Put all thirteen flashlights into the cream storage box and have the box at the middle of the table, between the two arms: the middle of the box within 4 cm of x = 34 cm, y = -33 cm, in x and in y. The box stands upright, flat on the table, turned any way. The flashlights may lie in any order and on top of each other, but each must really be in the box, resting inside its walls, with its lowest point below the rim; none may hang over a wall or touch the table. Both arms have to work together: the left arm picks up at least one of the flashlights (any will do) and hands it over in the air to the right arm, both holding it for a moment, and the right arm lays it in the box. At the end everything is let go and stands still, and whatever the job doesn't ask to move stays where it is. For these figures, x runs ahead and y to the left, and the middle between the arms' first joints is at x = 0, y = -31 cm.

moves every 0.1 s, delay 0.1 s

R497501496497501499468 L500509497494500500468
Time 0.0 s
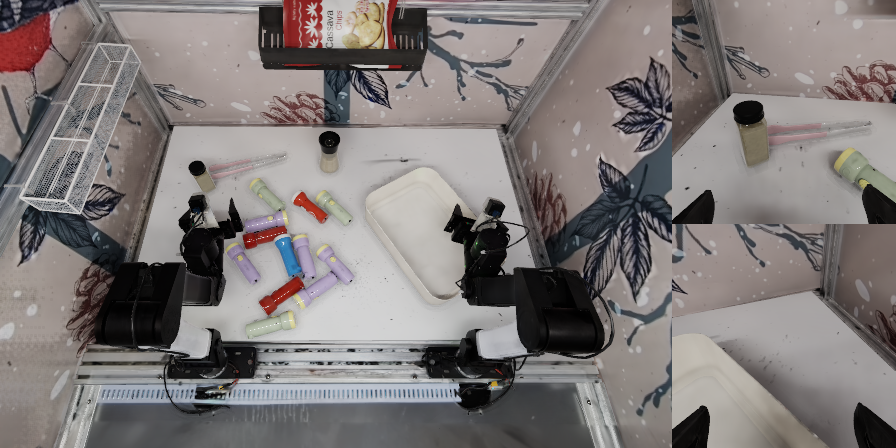C563 R596704366520526594597509477092 L425698365482516597598499519092

R493501492494502499468 L501518493488501500468
R482498484488504496483 L501523485479501499483
R472496477482505493500 L502526478473502499500
R463499470475503488500 L503522473468503498500
R463505465469503483500 L503523470465503498500
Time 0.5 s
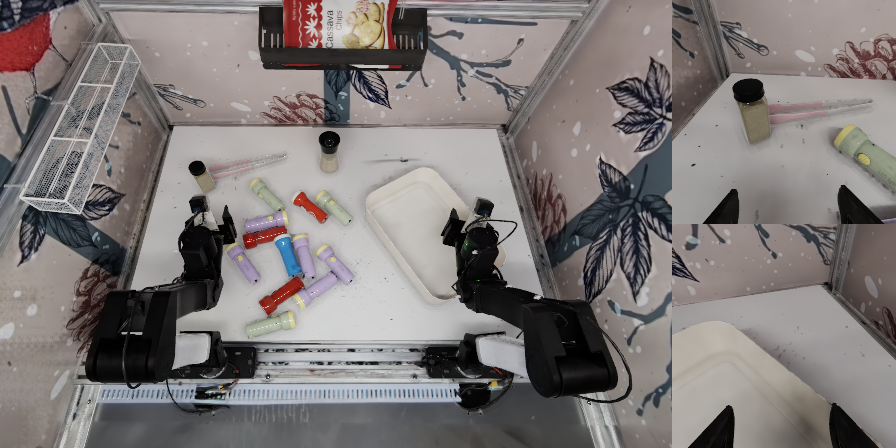C563 R586700362519532593598504479061 L425701361483530594598501518061

R457514461462499480500 L502522464461504497500
R453520459459495478500 L503523458458504496500
R446522459457489481500 L503519451454505495500
R442525458457486484500 L505515446452506495500
R438525459457483488500 L505509445451507494500
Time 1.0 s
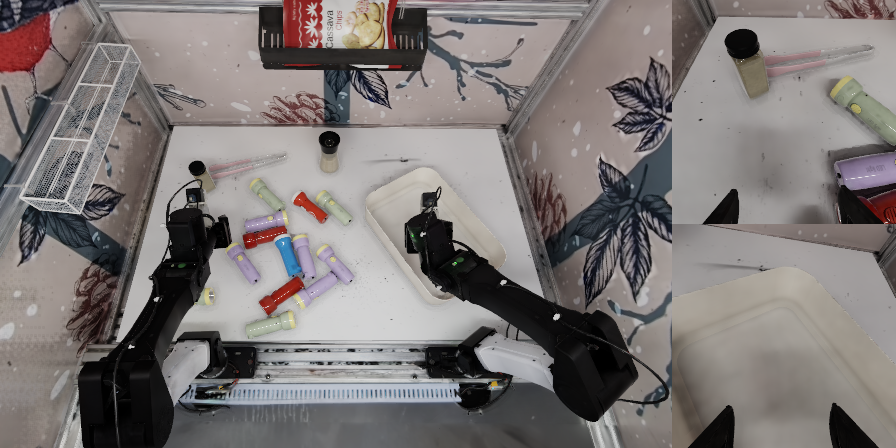C563 R557699352512563577598481500061 L425699353488563576599504513061

R433524459457481492500 L506505443451508493500
R429521459459478495500 L505503452456508494500
R427519459459476498500 L504501458463508494500
R430517460463474500500 L503501470474507496500
R433515463465473501500 L502499480482505497500
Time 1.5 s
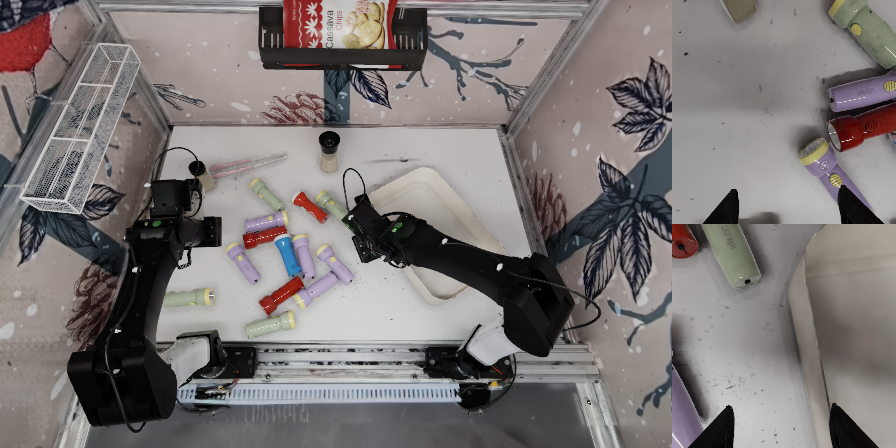C563 R526706342500591542591483538061 L425695342496591541600502505061

R444512469472475501500 L502499488490504498500
R452509475478477501500 L501498495496503499500
R469506483486483500500 L500498496
R479503490492487499500 L500498497
R491501493495492499500 L500498497
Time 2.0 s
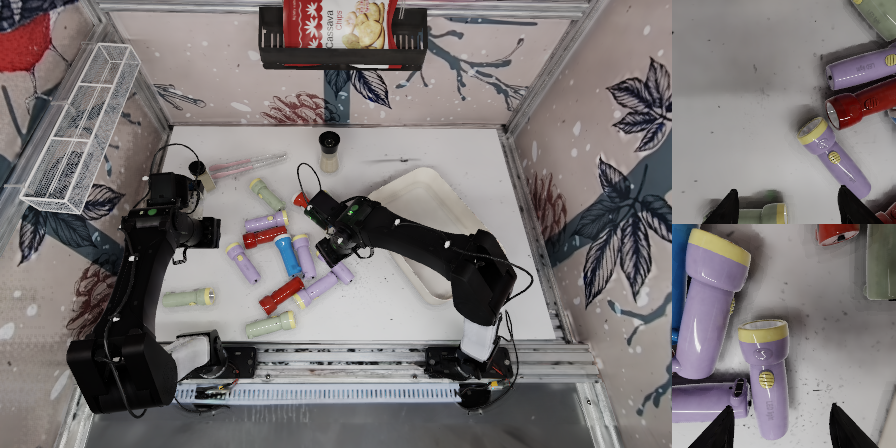C563 R504710337489598515578499562061 L425695339498594533600502501061

R496501494497495498500 L500498497
R499501494497497498500 L500498497
R499500495498497498500 L500498498
R499500495498498498500 L501498499
R499500495498498498500 L501498500
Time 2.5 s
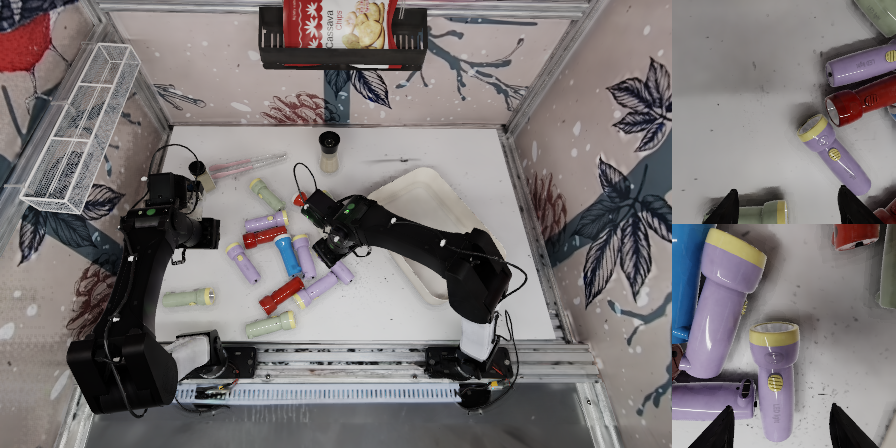C563 R503710336489598513576500565061 L425695339499595532600501501061

R499501495498498499500
R500501496
R501501498
hold
hold
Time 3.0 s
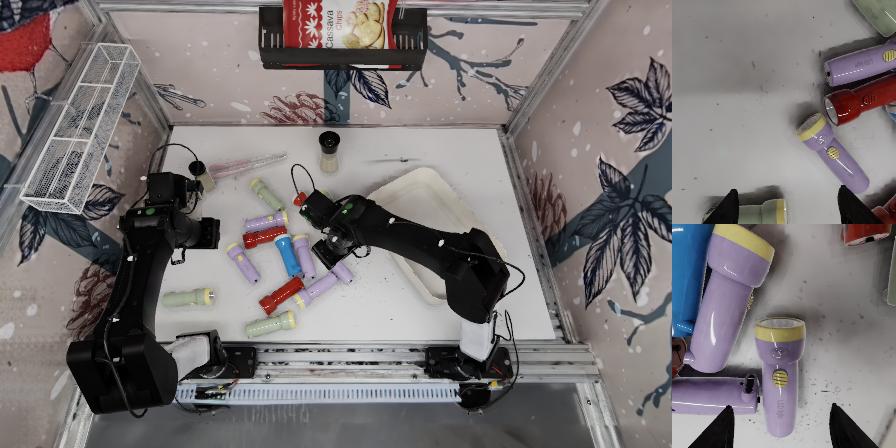C563 R503710335490599511575500567061 L425695338499595532600501501061

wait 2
R496505503501501501500
R492511505502501503500
R490525506503501504500
R490537506503501504500
R496541502501501502500
R498538500500501500500
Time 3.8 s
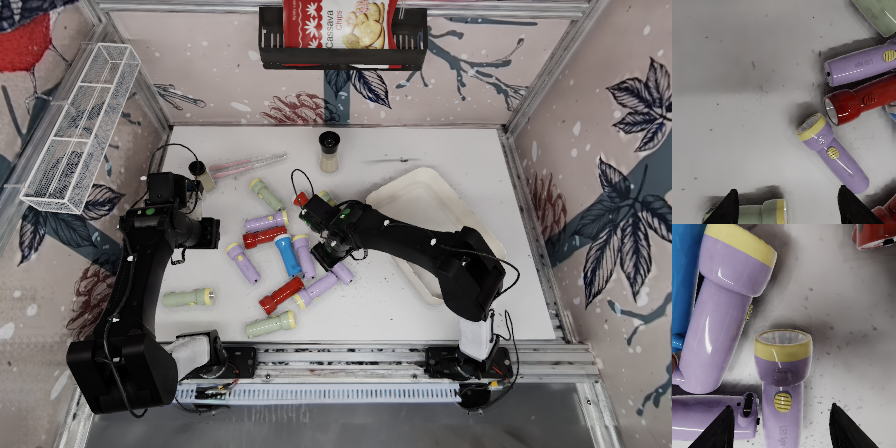C563 R502718336488599512575501567061 L425695338499595532600501501061

R500527500
R500519499501501501500
R502512498500501500460
R502507498500501500460
R502505498500501499473
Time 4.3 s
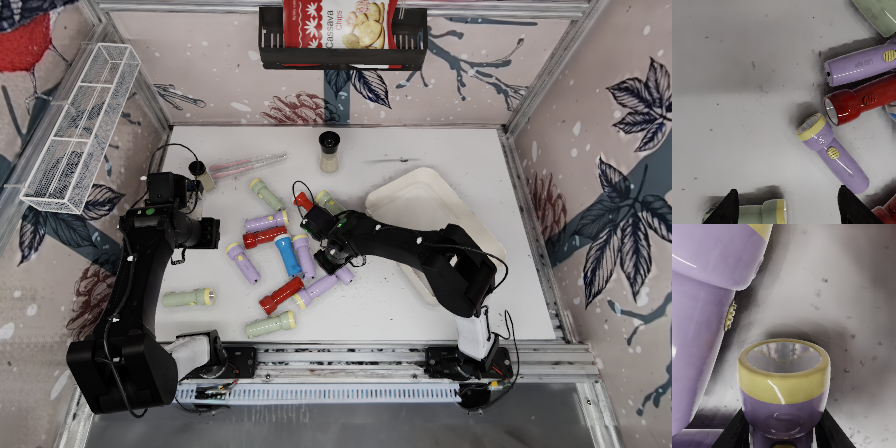C563 R502726335489599511574500567039 L425695338499595532600501501061

R503505498500501499481
R503497498499501499481
R504489497499501499481
R506465497
R507442498499501499490
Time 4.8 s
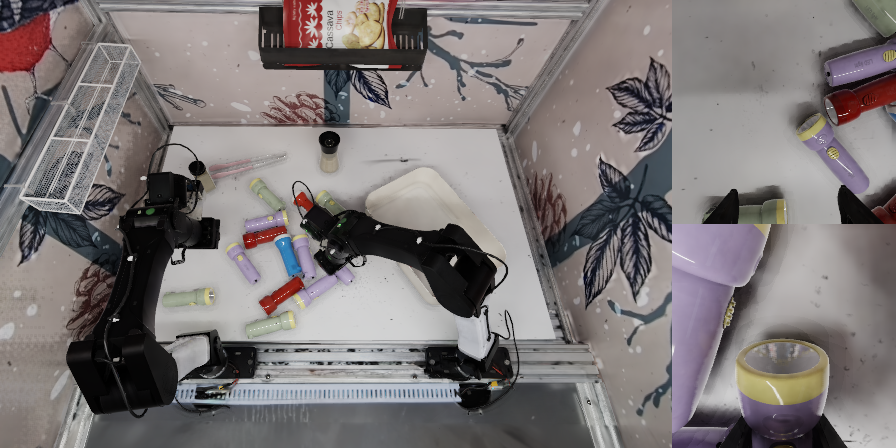C563 R503726335491599510574500567035 L425695338499595532600501501061

R517423506500502500490
R530413511500503500490
R550430523500504501490
R565453536501505501490
R575483542501504501490
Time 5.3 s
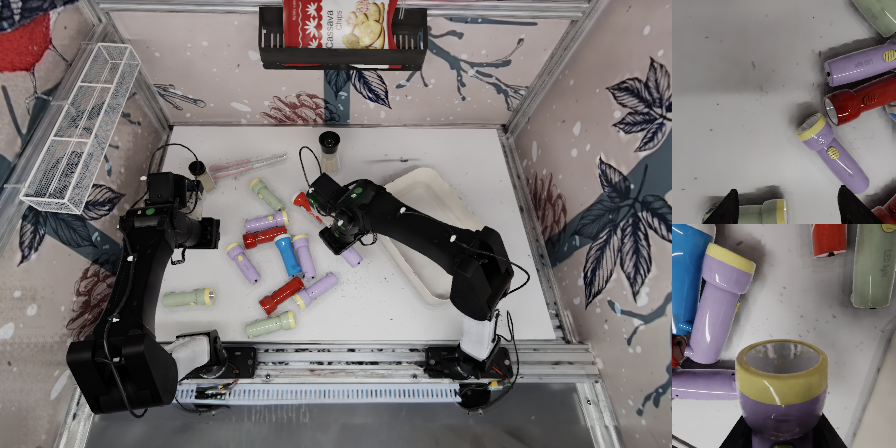C563 R509702341489599511577501564035 L425695338499595532600501501061

R572500544502503501490
R570509541502501501490
R567510542503500502490
R566509543504499503490
R566510543504499502490
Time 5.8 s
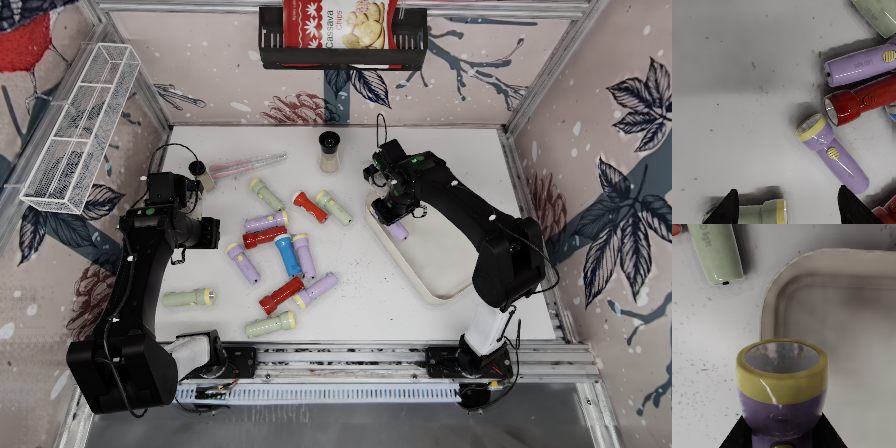C563 R543704361491599511583501555035 L425695339499595532600501501061

R566515544503499502490
R565521544502499501490
R559524546503499501490
R554524548506499501490
R532528535507498501490
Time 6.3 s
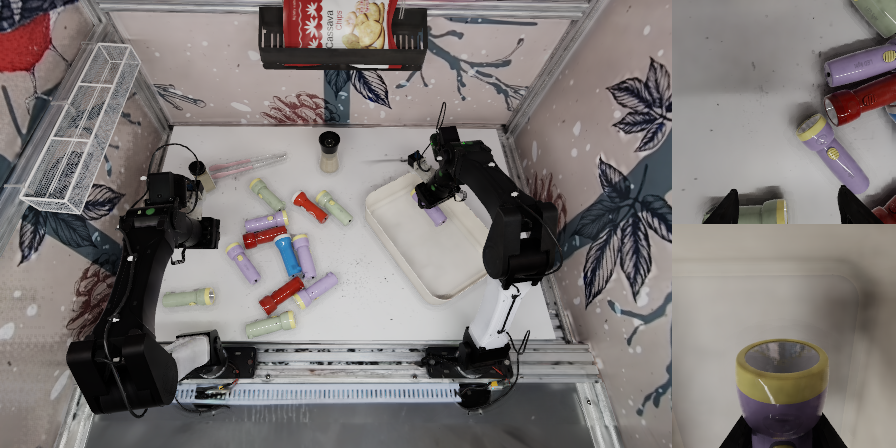C563 R569713376492599510586502551035 L425695339499595532600501501061

R515532523507497501490
R503527509504498501490
R498524500501498502490
R498515498
R498508497500499501490
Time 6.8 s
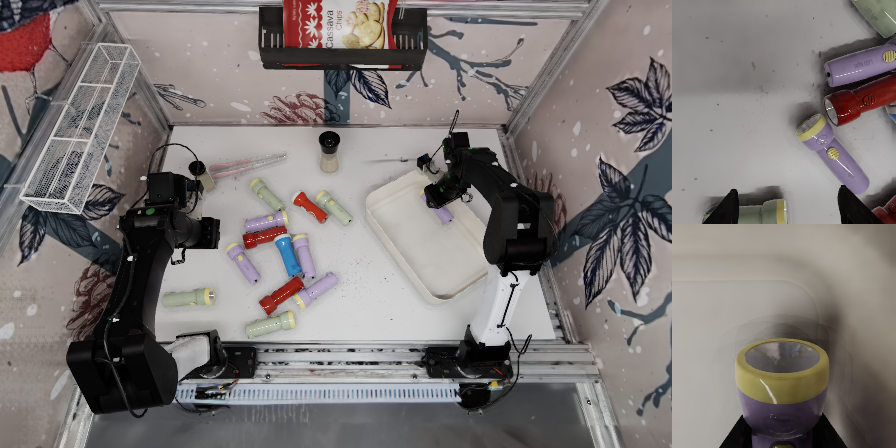C563 R576724382492599512586500552035 L425695339499595532600501501061

R499504498500500501514
R499502498500500501510
R499502498500500501508
R499502498
R499502498
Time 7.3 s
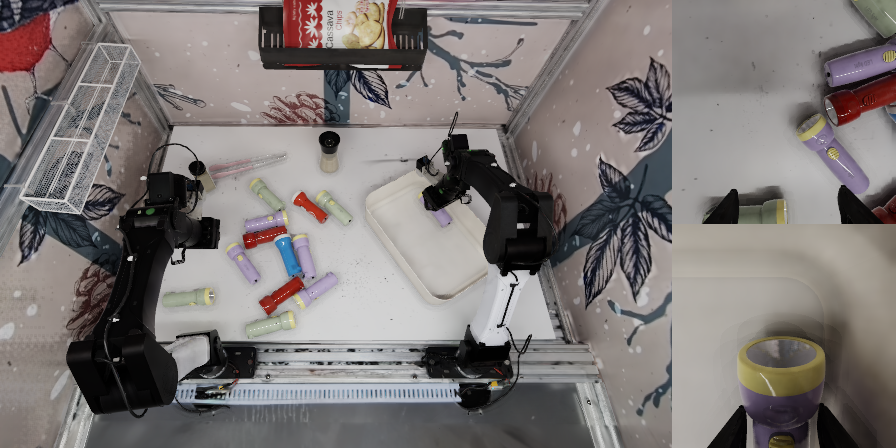C563 R576724381492599512585500552045 L425695339499595532600501501061

R499502498
R499502498
R499502498
hold
hold
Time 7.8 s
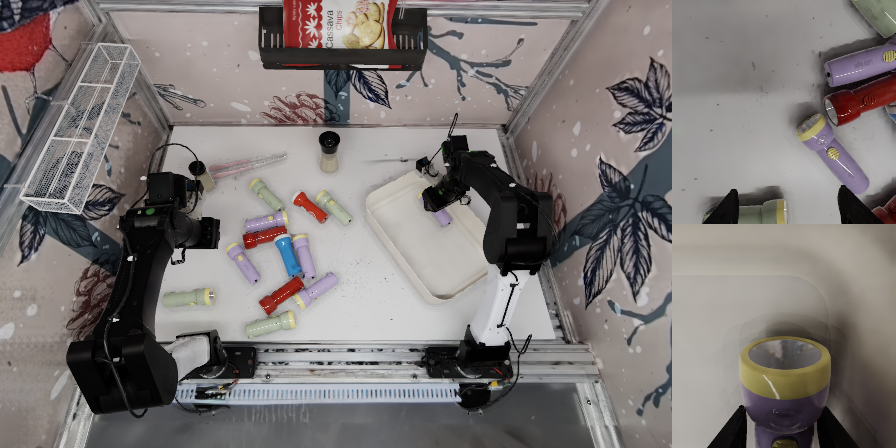C563 R575725381491599512585501552045 L425695339499595532600501501061

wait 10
R501490499
R501481498499500500500
R494459494498499500500
R487438493498498499500
R462435491498495498500
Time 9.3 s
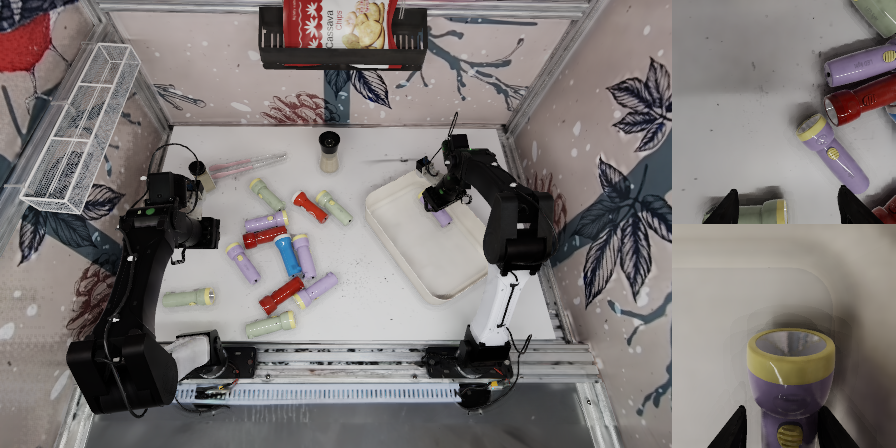C563 R575722380491599509585503553045 L425695339499595532600501501061

R440445485498492496500
R425464478495491495515
R423478475493492494515
R427487480493494493509
R430499484493496492500
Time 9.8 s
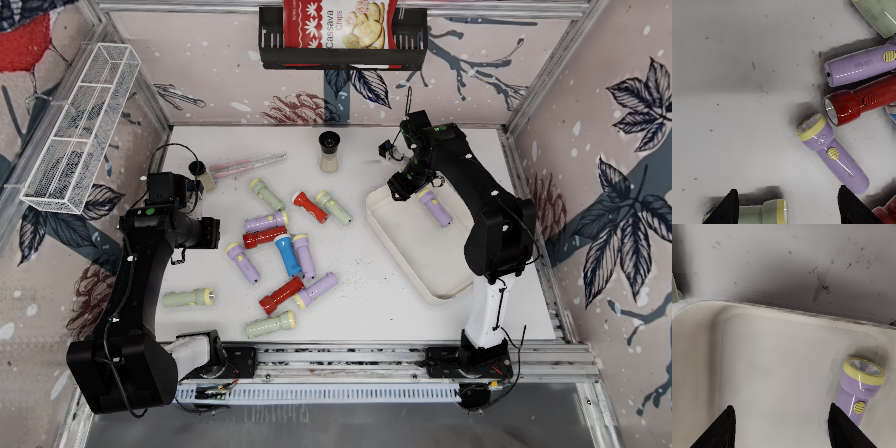C563 R545701376490599510575501566060 L425695339499595532600501501061

R432513487494497493500
R433521489496498494500
R445526493498500495500
R456528498500502496500
R475524500499504496500
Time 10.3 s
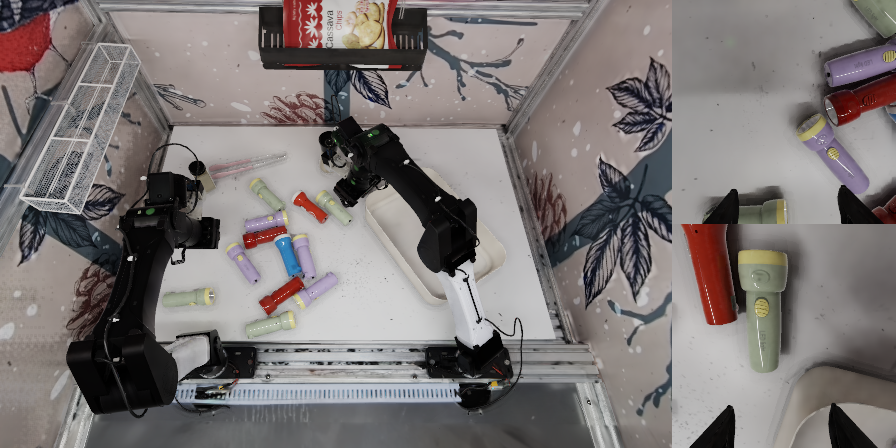C563 R513705372490599506568502574060 L425695339499595532600501501061

R487519502500504496500
R497511503500504497500
R502507502500503497500
R503506503501502497500
R503506502501502497500
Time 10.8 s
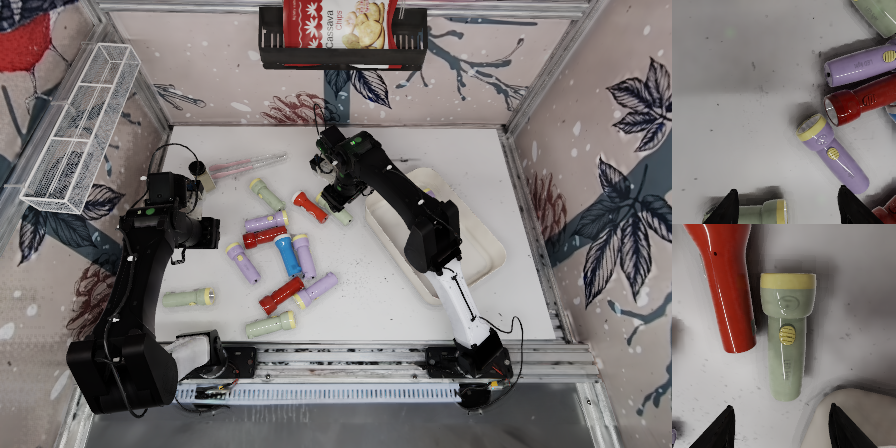C563 R507710372491599505569502572060 L425695339499595532600501501061

R503506502500502497500
R503506502500501497500
R503505502500501497500
R502504502
R501502501
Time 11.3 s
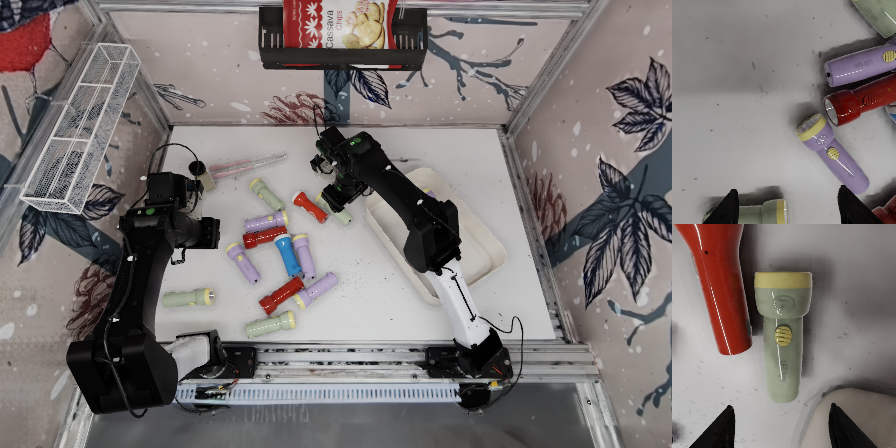C563 R508711372493600506570501571060 L425695339499595532600501501061

hold
hold
hold
hold
hold
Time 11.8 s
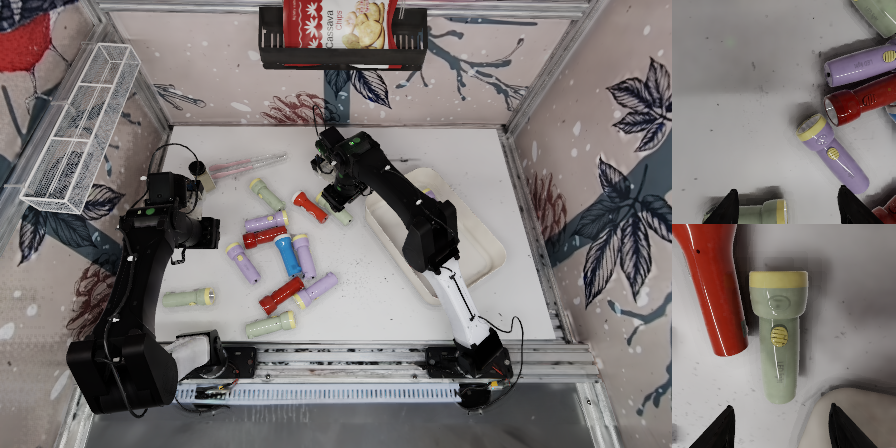C563 R508711373494600506570500571060 L425695339499595532600501501061

hold
R499507499499500499500
R500513499498500498500
R500527499497500497500
R500537500496500497500
R501539499496500497500
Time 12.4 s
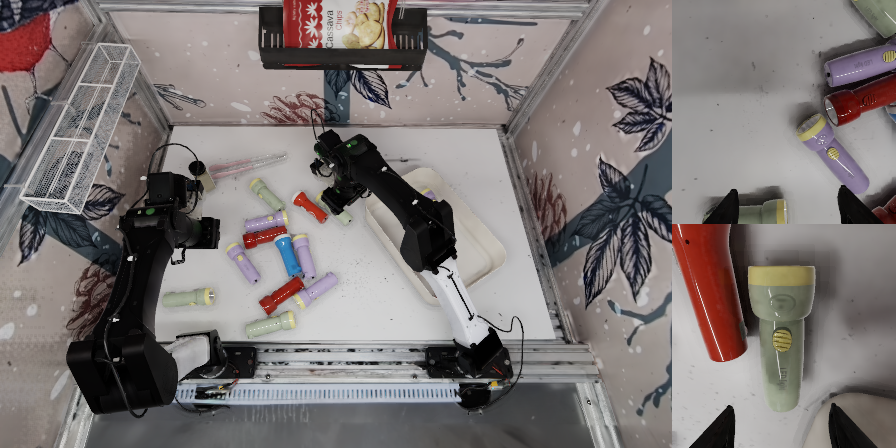C563 R508715372496600503570500571060 L425695339499595532600501501061

R501539500496500497500
R501529500497500498500
R501521500498500499500
R502511499499500499460
R502507499499500499460
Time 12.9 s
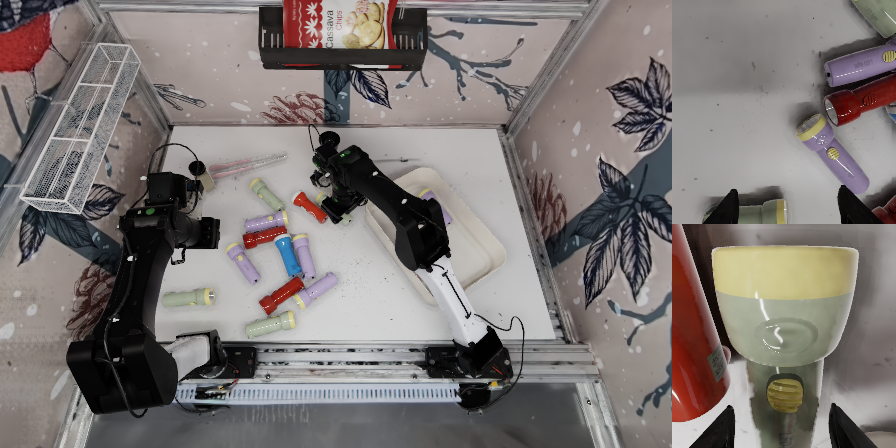C563 R508726371500600499570501571051 L425695339499595532600501501061

R502505499499500499474
R502505499499500499479
R500496499500500501479
R499487499502500502479
R498461499505500505490
R497436499509501508490
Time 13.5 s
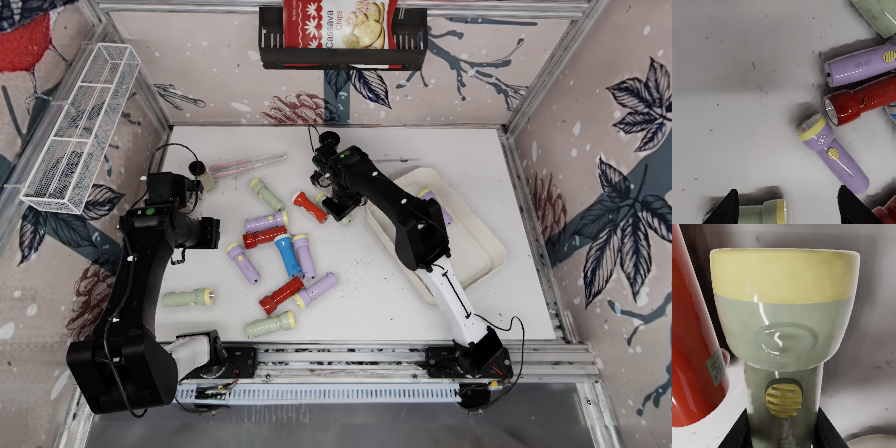C563 R508727372500600499570501571037 L425695339499595532600501501061

R516419498511503510490
R536408498512505511490
R562429497508508508490
R579455501504510505490
R589485499499510501490
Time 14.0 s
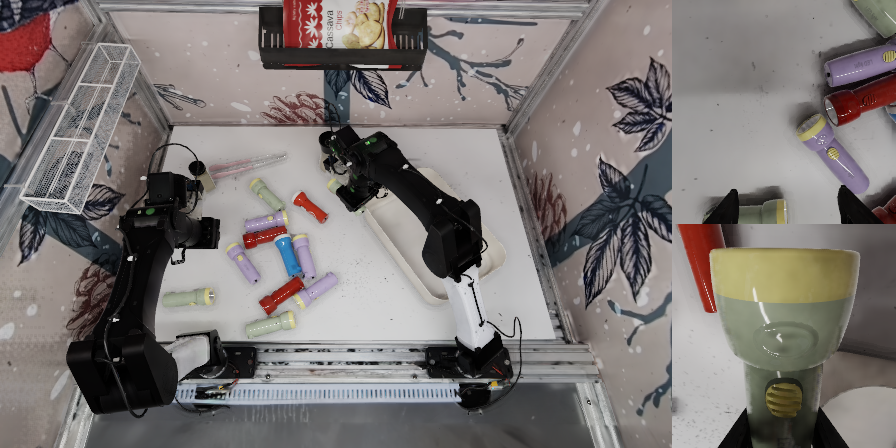C563 R520704368494600507574500567037 L425695339499595532600501501061

R588500496496508499490
R583504496498506499490
R579502499501505500490
R568514505505504501490
R558526509508503501490
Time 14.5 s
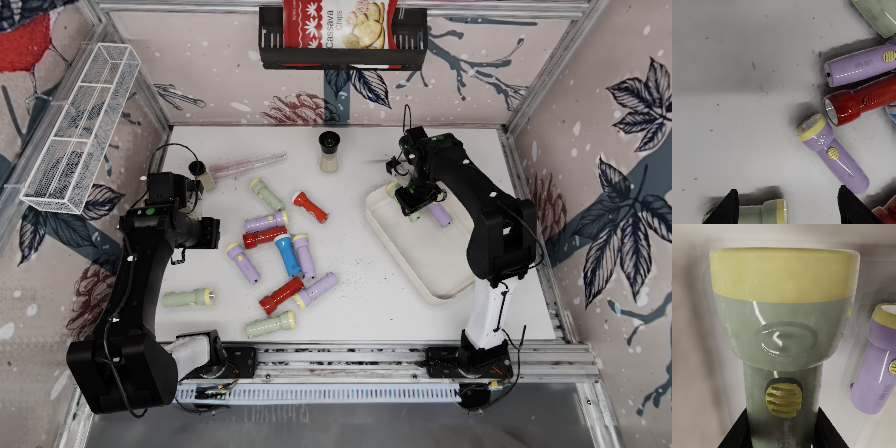C563 R557709366500600497585501553037 L425695339499595532600501501061

R534536508507500501490
R515538508507498501490
R502526507506496501490
R500520503503497501490
R500512500
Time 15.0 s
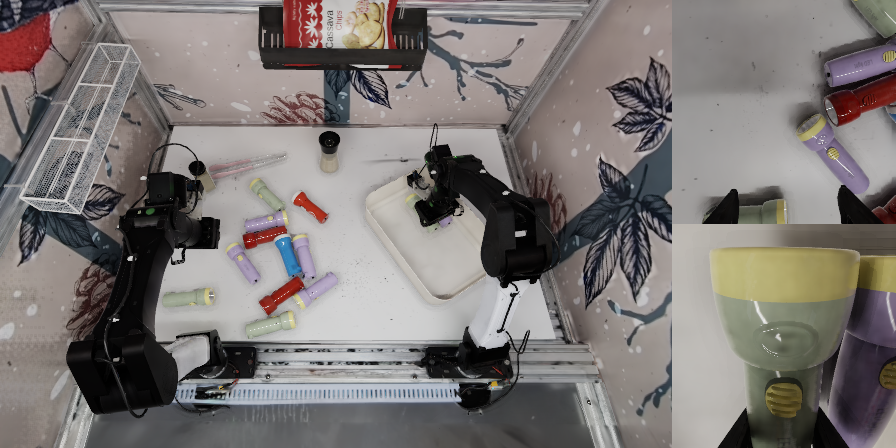C563 R570723365501600498586500550037 L425695339499595532600501501061

R501506497500498501490
R501502497500498501514
R500500498500498501508
R500500498500499501506
hold
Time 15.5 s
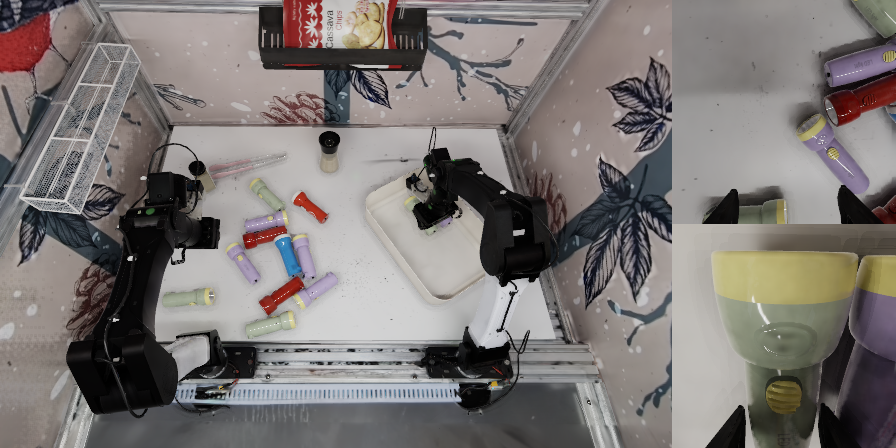C563 R570725365501600498586500551046 L425695339499595532600501501061

hold
hold
hold
R500500498
hold
hold
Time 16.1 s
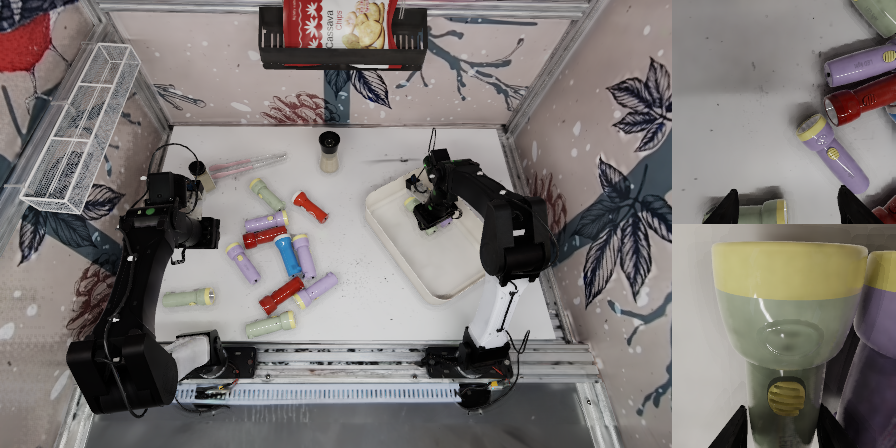C563 R570726365501600498586501552044 L425695339499595532600501501061

R500498500
R500497500
R500497500
R499497501
R499497501
